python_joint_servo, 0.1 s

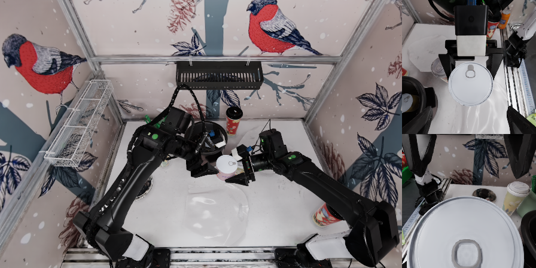R joints 28 82 65 -25 -60 -37, 243 -10 275, -8 94 -32, 100 8 -1, 74. L joints -29 85 101 -71 41 43, 241 45 350, 6 -77 -63, -100 -9 1, 84. Camera -105 87 908, 63 0 -77, 0 -100 0
right.servo_j([0.482, 1.433, 1.134, -0.438, -1.046, -0.647])
right.gripper.move(0.074)
left.servo_j([-0.504, 1.492, 1.760, -1.240, 0.711, 0.747])
left.gripper.move(0.084)

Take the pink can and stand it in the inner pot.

right.gripper.move(0.033)
left.servo_j([-0.555, 1.484, 1.683, -1.108, 0.668, 0.677])
left.gripper.move(0.090)
